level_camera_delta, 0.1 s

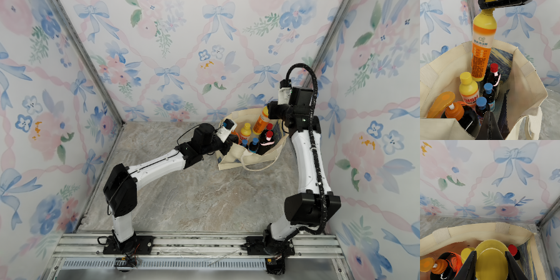R 276 491 593, -11 44 89, 99 4 11, 30. L 114 594 498, 83 24 51, 52 2 -85, 0. Camera 889, 1 78 63, 100 -1 0

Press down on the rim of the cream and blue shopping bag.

R498503504500498501470 L500523498495501505500
